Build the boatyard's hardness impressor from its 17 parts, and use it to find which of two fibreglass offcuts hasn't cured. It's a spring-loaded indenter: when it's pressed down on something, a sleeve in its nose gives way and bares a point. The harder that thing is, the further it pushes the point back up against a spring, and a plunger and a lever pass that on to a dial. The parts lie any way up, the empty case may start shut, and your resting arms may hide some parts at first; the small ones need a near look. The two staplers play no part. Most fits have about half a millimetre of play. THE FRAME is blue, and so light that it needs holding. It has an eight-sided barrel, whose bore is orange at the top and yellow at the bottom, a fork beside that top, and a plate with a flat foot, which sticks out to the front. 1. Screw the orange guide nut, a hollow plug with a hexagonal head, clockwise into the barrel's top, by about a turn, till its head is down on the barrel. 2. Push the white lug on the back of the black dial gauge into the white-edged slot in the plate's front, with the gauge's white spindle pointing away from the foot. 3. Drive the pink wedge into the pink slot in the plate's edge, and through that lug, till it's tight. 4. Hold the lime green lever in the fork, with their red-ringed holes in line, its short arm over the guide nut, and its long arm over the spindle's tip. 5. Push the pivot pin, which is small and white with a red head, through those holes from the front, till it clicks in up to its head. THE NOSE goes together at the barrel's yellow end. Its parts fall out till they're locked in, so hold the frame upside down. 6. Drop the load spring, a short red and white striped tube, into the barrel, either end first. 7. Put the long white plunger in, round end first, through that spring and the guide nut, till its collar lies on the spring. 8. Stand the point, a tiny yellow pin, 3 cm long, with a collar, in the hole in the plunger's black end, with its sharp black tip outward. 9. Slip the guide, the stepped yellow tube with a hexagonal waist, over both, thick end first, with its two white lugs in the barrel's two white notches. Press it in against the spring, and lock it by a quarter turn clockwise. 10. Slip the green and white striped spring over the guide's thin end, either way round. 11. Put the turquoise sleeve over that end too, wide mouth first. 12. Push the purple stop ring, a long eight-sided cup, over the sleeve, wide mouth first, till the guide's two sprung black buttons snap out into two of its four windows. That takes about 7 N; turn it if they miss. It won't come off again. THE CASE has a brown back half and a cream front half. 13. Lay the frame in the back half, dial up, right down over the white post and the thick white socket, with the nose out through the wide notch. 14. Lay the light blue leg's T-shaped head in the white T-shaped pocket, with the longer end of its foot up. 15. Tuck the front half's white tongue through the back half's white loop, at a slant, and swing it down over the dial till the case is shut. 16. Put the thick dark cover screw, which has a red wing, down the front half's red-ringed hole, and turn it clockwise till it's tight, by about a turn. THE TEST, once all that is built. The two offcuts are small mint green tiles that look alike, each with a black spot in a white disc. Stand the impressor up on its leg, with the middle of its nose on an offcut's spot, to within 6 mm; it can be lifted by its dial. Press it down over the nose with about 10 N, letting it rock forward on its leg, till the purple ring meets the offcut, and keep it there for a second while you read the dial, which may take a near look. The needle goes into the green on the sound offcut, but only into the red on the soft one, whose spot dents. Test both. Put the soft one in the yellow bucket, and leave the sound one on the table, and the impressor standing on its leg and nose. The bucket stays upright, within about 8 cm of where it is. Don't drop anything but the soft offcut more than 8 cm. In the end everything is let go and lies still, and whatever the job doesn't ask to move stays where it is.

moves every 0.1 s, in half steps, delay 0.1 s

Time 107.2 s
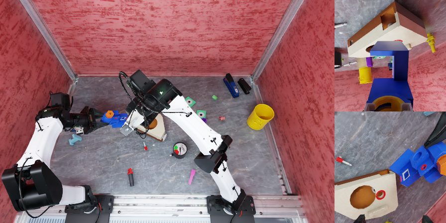C560 R471667337451587511426452548048 L438689346568565534468484593036

R512464482510494505500 L571510449488534495490
R511464480510494505500 L563508453488530495490
R511460480510494507500 L566506448488532495490
R513466480510494505500 L568504447488534495490
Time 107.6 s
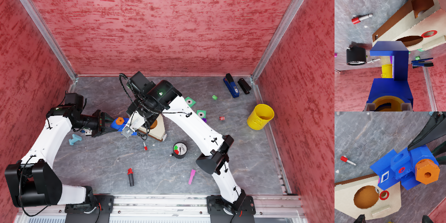C560 R472668335452587511425453546048 L449690340573565519485489598036

R513468482508496506500 L561504451488530495490
R512466482510496507500 L564506446486530496490
R512468482510496507500 L565506444484532496490
R510468483510494507500 L560506448486528496490
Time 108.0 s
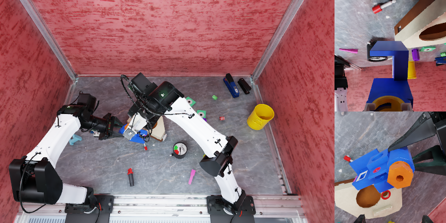C560 R474667334453587511424453545048 L459691333576565503502493600036

R512466482510494507500 L561506443484530496490
R515468479510494505500 L562506439482532497490
R515472479510494505500 L555504445483528499490
R516470477510494505500 L560504441483530499490
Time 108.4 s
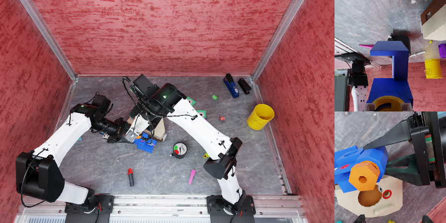C560 R475667332453587511423453543048 L470693326575565486520497598036

R516470477510494505500 L560504439483530499490
R515470479510494505500 L553504445484528501490
R517472479510494505500 L556504440482528501490
R517474479510494505500 L555506438482530501490
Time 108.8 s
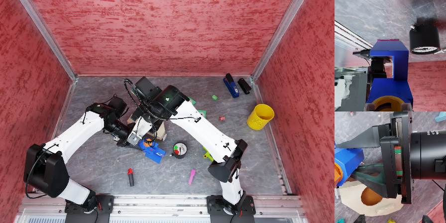C560 R477666330453587511422453540048 L480694318571564471537502593036

R517474479510494505500 L551504440482528501490
R518472476512494505500 L532502453484518501490
R520474476512492505500 L509500473486506502490
R538478458513488502500 L497498482488500501490
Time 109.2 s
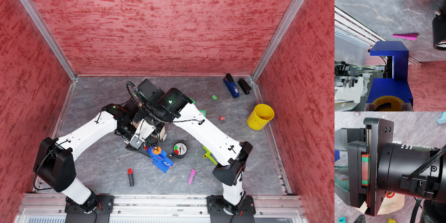C560 R479666327453588512420453538048 L488695311566563458550506587036

R552480443517484501500 L494498487490498503490
R559480437519482501500 L494498487490498503490
R557476438521480502500 L494498487490498503490
R551478446520480503500 L494498487492500502490
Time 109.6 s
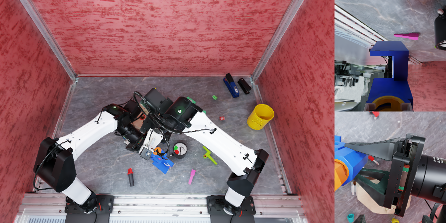C560 R487667319455589512417454530048 L488695311565563458550506586036

R545488454517482501500 L495498491492500502490
R539492462515486502500 L496500493
R528492473513490502500
R521496479511492503500
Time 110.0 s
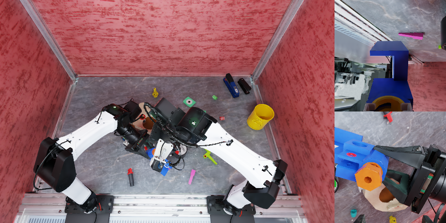C560 R494666312455588513414453520048 L488694309565562456550510586036

R516500483511492503500
R515504481509492502500
R513500482509492504500
R514496484509494504500
